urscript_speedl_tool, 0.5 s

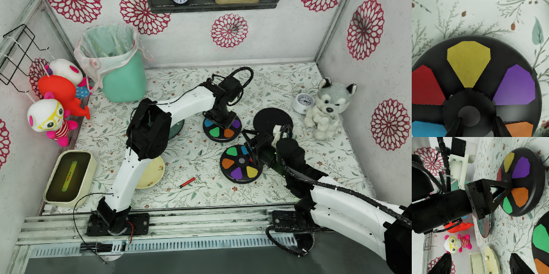R 121 687 438, -58 27 77, 22 96 -16, 55. L 50 782 576, 15 95 26, 82 2 -57, 30. Camera 832, -2 84 55, 100 2 0

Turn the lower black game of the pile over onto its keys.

speedl(in_tool([0.000, 0.000, 0.000, 0.00, 0.00, 0.00]), a=5) # right
rq_move(102) # right
speedl(in_tool([0.008, 0.001, -0.015, -0.01, 0.01, 0.00]), a=5) # left
rq_move(78) # left
